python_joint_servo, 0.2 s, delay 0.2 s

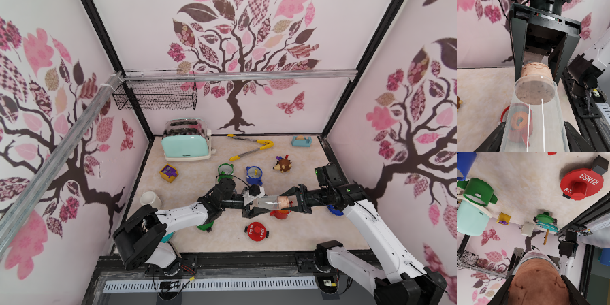R joints 11 55 51 -60 -49 104, 169 -145 212, 15 79 -59, -96 -1 -26, 47. L joints -51 83 38 30 39 10, 171 -73 201, -1 -98 -20, -100 1 -4, 54. Camera -139 68 879, 65 0 -76, -2 -100 -1
right.servo_j([0.190, 0.961, 0.893, -1.045, -0.850, 1.821])
right.gripper.move(0.047)
left.servo_j([-0.893, 1.448, 0.671, 0.527, 0.683, 0.180])
left.gripper.move(0.054)

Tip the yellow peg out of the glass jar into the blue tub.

right.servo_j([0.183, 0.967, 0.896, -1.054, -0.859, 1.815])
right.gripper.move(0.001)
left.servo_j([-0.890, 1.450, 0.678, 0.521, 0.689, 0.181])
left.gripper.move(0.076)
